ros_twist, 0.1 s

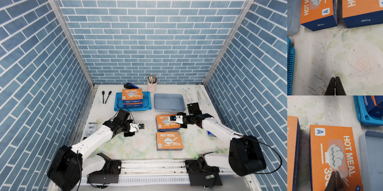R 272 -157 107, 31 61 -73, 93 -5 35, 0. L 214 109 107, 25 -58 -78, -95 -1 -30, 0. Camera -131 69 876, 64 -1 -76, -1 -100 1

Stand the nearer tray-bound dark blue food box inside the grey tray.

right_twist: {linear: {x: -0.072, y: -0.048, z: -0.010}, angular: {x: -0.03, y: 0.05, z: 0.02}}
right_gripper: {position: 0.000}
left_twist: {linear: {x: -0.029, y: -0.058, z: -0.011}, angular: {x: -0.09, y: -0.03, z: 0.21}}
left_gripper: {position: 0.000}
